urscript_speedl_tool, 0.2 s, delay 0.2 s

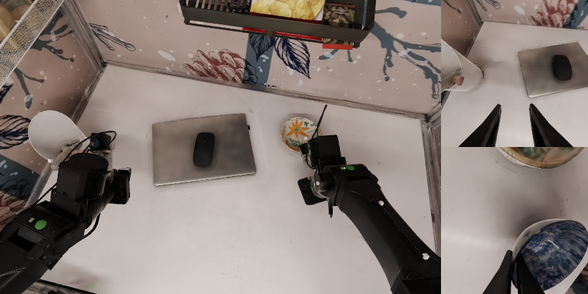R 263 715 218, 20 95 22, 94 -25 25, 5. L -240 598 223, 2 73 68, 100 3 -6, 41. Camera 758, 0 90 43, 100 0 0

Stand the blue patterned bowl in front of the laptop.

speedl(in_tool([0.001, 0.002, -0.143, 0.01, -0.04, 0.01]), a=5) # right
rq_move(255) # right
speedl(in_tool([0.000, 0.000, 0.000, 0.00, 0.00, 0.00]), a=5) # left
rq_move(137) # left
